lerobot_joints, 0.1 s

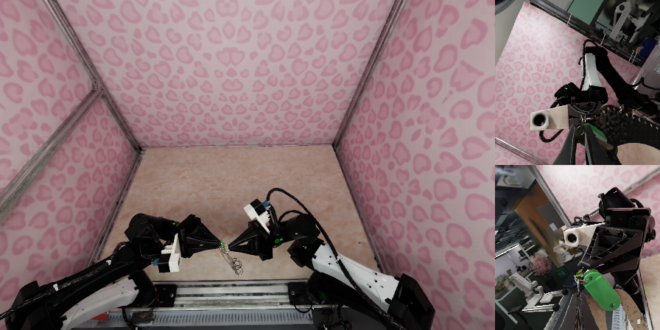R joints 46 51 26 47 -60 53, 65 -25 325, -32 93 18, 76 36 -55, 1. L joints -44 52 27 48 63 41, 72 26 336, -32 -93 18, -50 0 -86, 10. Camera -118 -65 885, 64 0 -77, -1 -100 -1
{"right_j1.pos": 46.5, "right_j2.pos": 51.0, "right_j3.pos": 26.0, "right_j4.pos": 46.5, "right_j5.pos": -60.4, "right_j6.pos": 52.7, "right_grip.pos": 2, "left_j1.pos": -44.2, "left_j2.pos": 52.1, "left_j3.pos": 27.4, "left_j4.pos": 48.0, "left_j5.pos": 62.9, "left_j6.pos": 40.8, "left_grip.pos": 11}

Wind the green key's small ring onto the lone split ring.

{"right_j1.pos": 45.9, "right_j2.pos": 49.6, "right_j3.pos": 26.8, "right_j4.pos": 41.0, "right_j5.pos": -59.2, "right_j6.pos": 49.4, "right_grip.pos": 0, "left_j1.pos": -44.4, "left_j2.pos": 46.2, "left_j3.pos": 27.1, "left_j4.pos": 36.6, "left_j5.pos": 58.4, "left_j6.pos": 42.2, "left_grip.pos": 10}
